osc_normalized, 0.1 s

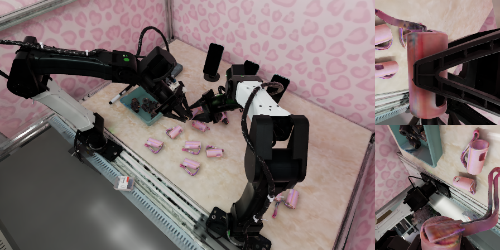R 226 3 169, -31 76 -57, -27 -65 -72, 31. L 180 0 198, 8 -77 -63, 40 -56 73, 24. Camera -169 -224 733, 49 31 -81, 53 -84 0

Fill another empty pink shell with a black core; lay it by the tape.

[-0.001, 0.002, 0.003, 0.000, -0.003, 0.003, 1.00, -0.019, -0.002, 0.011, 0.027, -0.044, 0.049, 0.46]
